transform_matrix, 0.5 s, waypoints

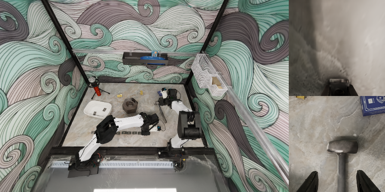R 400 -303 122, 65 20 -73, 16 -98 -13, 45. L 168 -138 15, 1 -9 -100, -99 11 -2, 20. Camera -146 -61 882, 62 -10 -77, -12 -99 3
right matrix: 0.744 0.159 0.650 0.400 0.034 -0.979 0.201 -0.303 0.668 -0.127 -0.733 0.122; gripper: 0.045
left matrix: -0.113 -0.994 0.008 0.168 -0.990 0.112 -0.090 -0.138 0.089 -0.018 -0.996 0.015; gripper: 0.020

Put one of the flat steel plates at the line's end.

right matrix: 0.745 0.158 0.648 0.400 0.033 -0.979 0.201 -0.302 0.666 -0.128 -0.735 0.122
left matrix: -0.124 -0.992 0.000 0.165 -0.987 0.123 -0.101 -0.140 0.100 -0.012 -0.995 0.019; gripper: 0.009
